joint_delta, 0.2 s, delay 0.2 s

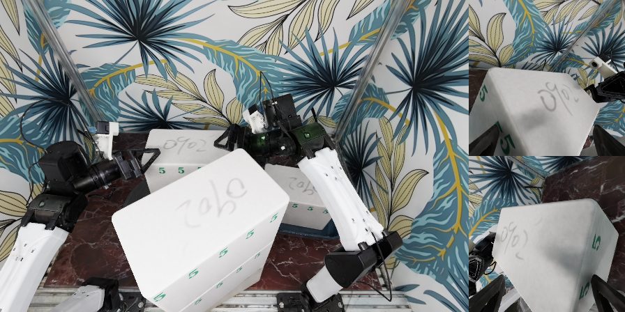R joints 26 91 110 -62 -32 37, 320 -51 379, 31 75 -58, 20 -65 -74, 94. L joints -6 55 63 -19 38 -30, 297 165 390, 69 -70 -17, -50 -63 60, 94. Camera -109 -55 877, 63 -1 -78, 0 -100 2

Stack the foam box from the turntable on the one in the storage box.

R442470562487409500500 L361557583560441448500
